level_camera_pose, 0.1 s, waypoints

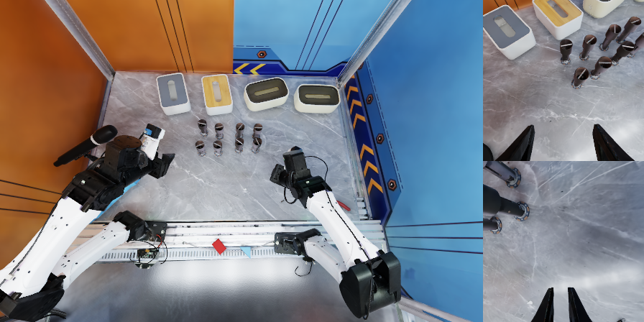R 178 765 222, -19 89 43, 90 32 -28, 16. L -219 634 248, 30 71 64, 91 -1 -42, 60. Camera 849, 5 94 33, 100 -5 0
R544691306481589543590532472016 L445658312530571564591499458060

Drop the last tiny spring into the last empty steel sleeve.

R552698286488599509569515429016 L445659312530571564591499458060
